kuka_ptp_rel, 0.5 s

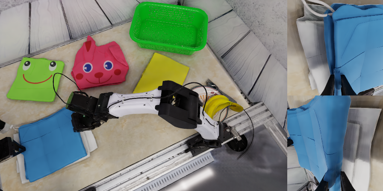R joints 56 125 92 -20 -21 66, 260 181 65, 4 66 -75, -4 -75 -66, 17. L joints 30 104 73 -69 15 34, 272 409 69, 1 -31 -95, -5 -95 31, 9. Camera 4 2 809, 34 -15 -93, -42 -91 0

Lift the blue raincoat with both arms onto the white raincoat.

R: PTP_REL {A1 0.11, A2 -0.26, A3 -0.23, A4 0.50, A5 0.44, A6 0.13}
R: GRIP(55.1)
L: PTP_REL {A1 -0.09, A2 -0.12, A3 -0.06, A4 -0.09, A5 -0.19, A6 -0.06}
L: GRIP(55.5)
